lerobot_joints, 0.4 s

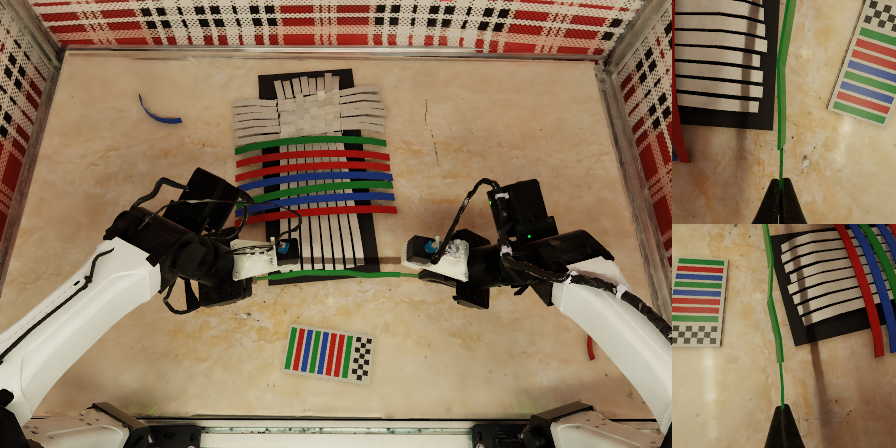R joints 15 77 46 -40 -34 -62, 241 -139 105, 12 62 -77, 99 -13 5, 1. L joints -28 82 57 -51 14 53, 237 133 103, 9 -33 -94, -99 -14 -5, 1. Camera -2 8 859, 40 -1 -92, -1 -100 1
{"right_j1.pos": 15.1, "right_j2.pos": 76.6, "right_j3.pos": 46.3, "right_j4.pos": -39.9, "right_j5.pos": -34.1, "right_j6.pos": -62.4, "right_grip.pos": 1, "left_j1.pos": -28.0, "left_j2.pos": 81.9, "left_j3.pos": 57.3, "left_j4.pos": -51.0, "left_j5.pos": 13.7, "left_j6.pos": 52.8, "left_grip.pos": 1}

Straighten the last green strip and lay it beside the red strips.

{"right_j1.pos": 11.3, "right_j2.pos": 81.2, "right_j3.pos": 48.2, "right_j4.pos": -47.9, "right_j5.pos": -30.9, "right_j6.pos": -76.8, "right_grip.pos": 0, "left_j1.pos": -26.6, "left_j2.pos": 83.5, "left_j3.pos": 57.1, "left_j4.pos": -56.1, "left_j5.pos": 9.5, "left_j6.pos": 62.9, "left_grip.pos": 0}
